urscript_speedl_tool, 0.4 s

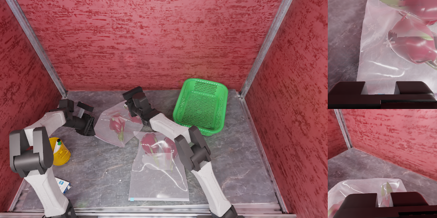R -170 776 647, -57 37 74, 79 0 61, 0. L -370 851 527, 46 81 36, 81 -22 -54, 11. Camera 886, 1 77 64, 100 -1 0

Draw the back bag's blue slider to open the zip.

speedl(in_tool([-0.004, -0.001, -0.002, 0.00, -0.01, 0.00]), a=5) # right
rq_move(255) # right
speedl(in_tool([-0.004, 0.150, 0.002, 0.00, 0.27, -0.01]), a=5) # left
rq_move(255) # left
